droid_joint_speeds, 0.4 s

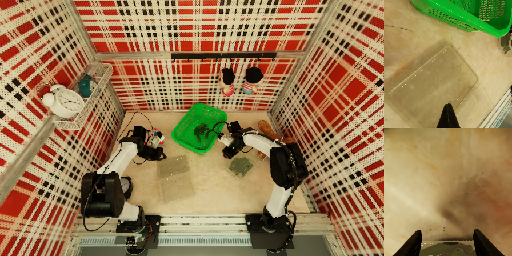R joints 19 108 74 -47 -4 -22, 358 -171 46, 14 12 -98, 65 -76 -1, 64. L joints -2 86 60 -50 35 10, 293 200 126, 17 -59 -79, -33 -79 52, 0. Camera -112 50 871, 63 0 -78, 0 -100 -1

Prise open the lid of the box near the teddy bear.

[0.00, 0.00, 0.00, 0.01, 0.00, 0.00, 0.32, 0.00, 0.00, 0.00, 0.00, 0.00, 0.00, 1.00]
